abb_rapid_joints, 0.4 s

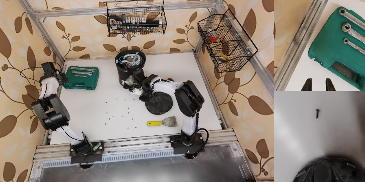R joints 38 106 74 -50 0 -25, 284 -74 54, 10 10 -99, 90 -44 5, 24. L joints 20 99 77 -32 1 -3, 422 468 149, 55 21 -81, 39 -92 2, 19. Camera -190 -1 956, 52 -2 -86, -8 -100 -2
T_ROB_R: MoveAbsJ [38.0,106.2,73.9,-49.9,-0.3,-25.4], vmax, fine, tool0;
T_ROB_R: g_MoveTo 23.8;
T_ROB_L: MoveAbsJ [20.3,98.7,76.7,-32.1,0.8,-2.7], vmax, fine, tool0;
T_ROB_L: g_MoveTo 19.2;

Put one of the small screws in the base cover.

T_ROB_R: MoveAbsJ [42.5,116.6,84.7,-46.5,0.1,-12.1], vmax, fine, tool0;
T_ROB_R: g_MoveTo 24.5;
T_ROB_L: MoveAbsJ [24.7,94.5,72.4,-24.6,11.3,10.8], vmax, fine, tool0;
T_ROB_L: g_MoveTo 18.9;
